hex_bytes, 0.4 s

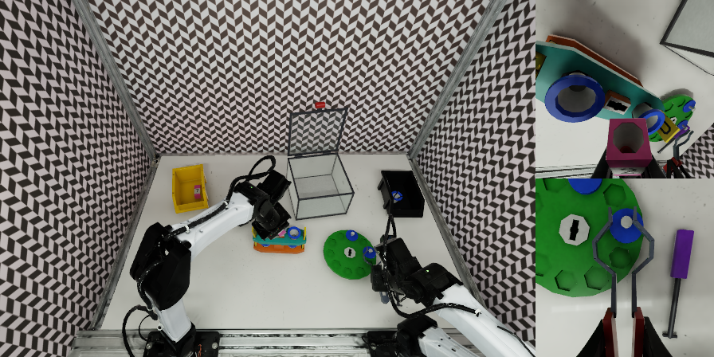R 321 802 282, 2 92 40, 100 0 -5, 27. L 30 747 404, 34 93 12, 77 -35 53, 23. Camera 886, -1 77 63, 100 1 0

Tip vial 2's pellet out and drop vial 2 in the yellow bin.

800800800800800800B637FA7FC7F77F97FA80AD32
